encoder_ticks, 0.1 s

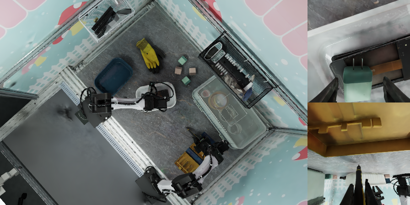R joints -4 117 80 -58 -41 84, 364 -222 61, -1 65 -76, -100 1 2, 16. L joints -38 105 73 -55 -15 -80, 296 135 64, 18 18 -97, 70 -71 0, 64. Camera 247 42 1517, 3 4 -100, 78 -62 0
2004,3376,2961,1386,1580,3006,16,1620,3239,2880,1420,1877,1135,64

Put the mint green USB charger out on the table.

2006,3371,2960,1377,1561,2999,13,1622,3239,2861,1436,1877,1129,65
